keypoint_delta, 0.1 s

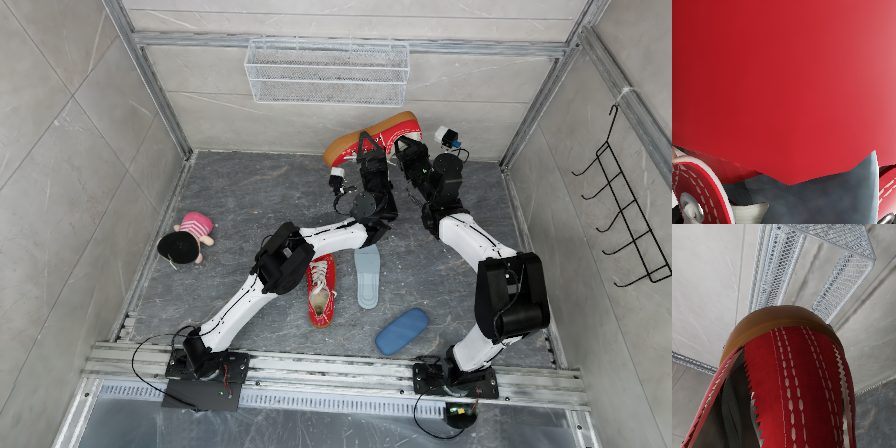R 151 601 654, -43 -11 90, 28 93 24, 5. L 75 623 659, -24 -35 90, -17 -90 -40, 86. Camera 938, 0 83 56, 100 0 0

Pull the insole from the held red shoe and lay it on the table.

R499499494506512506504504502 L499495499507532513496457483
